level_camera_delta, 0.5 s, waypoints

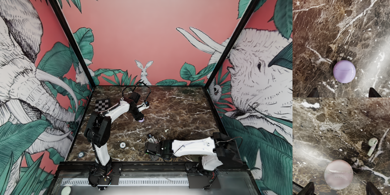R 61 835 231, -18 93 32, 85 -2 53, 68. L -50 804 480, 30 93 19, 51 1 -86, 68. Camera 887, 0 77 63, 100 0 0

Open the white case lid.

R498538501500500500501 L500500500500500500501
